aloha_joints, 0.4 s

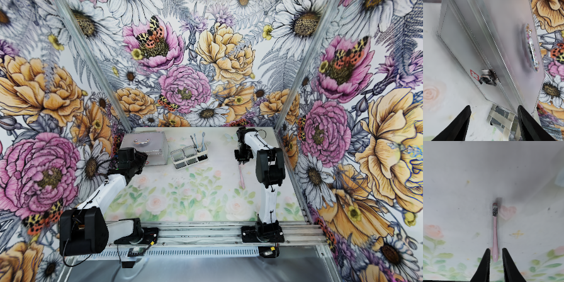R joints 9 119 96 -70 -1 6, 377 -246 76, -6 0 -100, 3 -100 0, 18. L joints 4 70 41 -12 0 -63, 353 329 154, 75 5 -66, 62 -41 67, 65. Camera -149 -51 902, 65 -1 -76, -1 -100 0
[0.073, 1.216, 0.717, -0.217, -0.008, -1.096, 0.70, 0.150, 2.085, 1.670, -1.219, -0.016, 0.111, 0.20]

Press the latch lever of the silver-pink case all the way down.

[0.111, 1.157, 0.625, -0.112, -0.008, -0.691, 0.70, 0.150, 2.085, 1.670, -1.218, -0.016, 0.111, 0.19]
